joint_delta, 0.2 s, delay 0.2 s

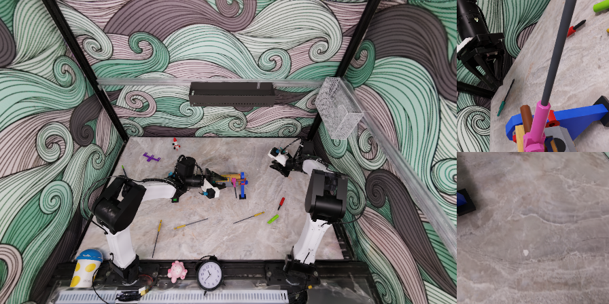R joints -12 113 76 -25 -45 -67, 460 -284 107, 48 62 -62, 86 -47 20, 23. L joints -29 109 56 26 52 81, 331 -41 144, 9 -96 -27, -51 19 -84, 36. Camera -134 -53 896, 65 -1 -76, 0 -100 1

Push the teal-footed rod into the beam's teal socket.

R451570520622482635507 L500500500500500500501
